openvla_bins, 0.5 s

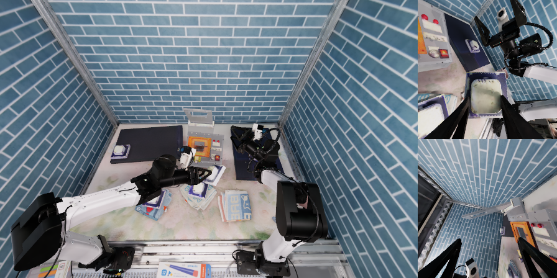R 112 -26 727, -70 -60 37, 9 45 89, 93. L -12 137 655, 88 -5 48, 47 -14 -87, 51. Camera 800, 1 -64 -77

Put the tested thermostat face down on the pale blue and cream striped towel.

136 125 130 128 130 131 255 175 153 120 142 102 169 27
